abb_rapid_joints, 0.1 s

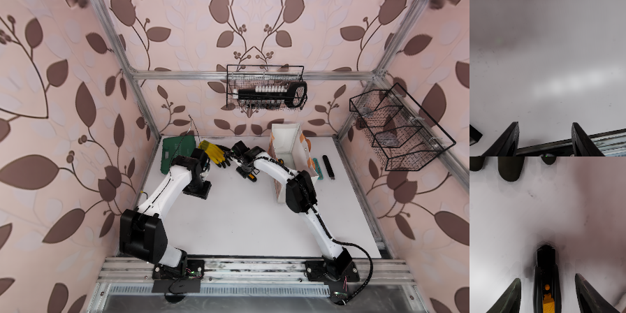R joints 40 146 133 -58 12 -10, 462 24 32, 36 3 -93, 68 -69 24, 52. L joints -16 85 72 -72 0 0, 263 232 140, 8 -3 -100, -28 -96 0, 53. Camera -127 76 891, 62 1 -78, 1 -100 -1
T_ROB_R: MoveAbsJ [39.6,146.5,133.0,-58.5,12.2,-9.8], vmax, fine, tool0;
T_ROB_R: g_MoveTo 52.0;
T_ROB_L: MoveAbsJ [-16.1,85.2,72.4,-72.2,0.2,0.4], vmax, fine, tool0;
T_ROB_L: g_MoveTo 53.4;

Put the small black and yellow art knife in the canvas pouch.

T_ROB_R: MoveAbsJ [39.5,146.7,131.4,-57.7,12.0,-10.5], vmax, fine, tool0;
T_ROB_R: g_MoveTo 50.9;
T_ROB_L: g_MoveTo 53.6;
